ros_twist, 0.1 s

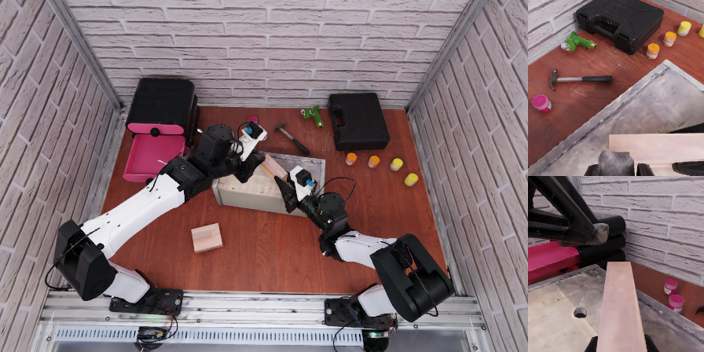R 328 -62 186, 71 70 -1, 70 -71 -1, 20. L 355 8 250, 58 -61 -55, -72 -69 0, 22. Camera -94 -28 961, 48 2 -88, 6 -100 1

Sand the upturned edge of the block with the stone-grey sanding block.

right_twist: {linear: {x: 0.000, y: 0.000, z: 0.000}, angular: {x: 0.00, y: 0.00, z: 0.00}}
right_gripper: {position: 0.006}
left_twist: {linear: {x: 0.038, y: -0.034, z: -0.001}, angular: {x: -0.01, y: -0.02, z: 0.01}}
left_gripper: {position: 0.005}
